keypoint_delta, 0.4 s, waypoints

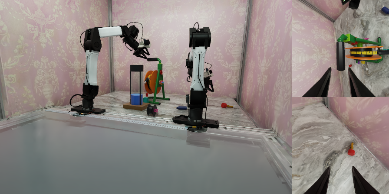R 412 166 1094, 69 70 17, 45 -24 -86, 50. L 7 -64 1260, 74 62 26, -37 70 -61, 40. Camera 273, 0 19 98, 100 0 0

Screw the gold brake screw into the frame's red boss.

R538558462534474490490507481 L500500500498504497502498503
